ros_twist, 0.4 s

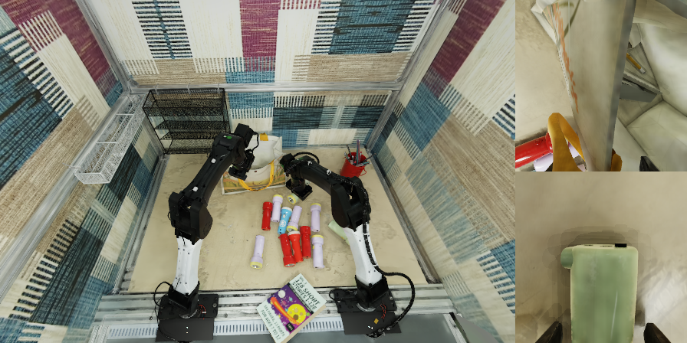R 434 -140 22, 13 -19 -97, -79 -62 1, 60. L 443 101 194, 31 -15 -94, 85 -40 35, 55. Camera -117 58 880, 63 -1 -78, -3 -100 -2

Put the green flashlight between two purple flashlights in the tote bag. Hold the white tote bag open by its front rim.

right_twist: {linear: {x: 0.000, y: 0.000, z: 0.000}, angular: {x: 0.00, y: 0.00, z: 0.00}}
right_gripper: {position: 0.060}
left_twist: {linear: {x: 0.000, y: 0.001, z: -0.001}, angular: {x: 0.00, y: 0.00, z: 0.00}}
left_gripper: {position: 0.056}
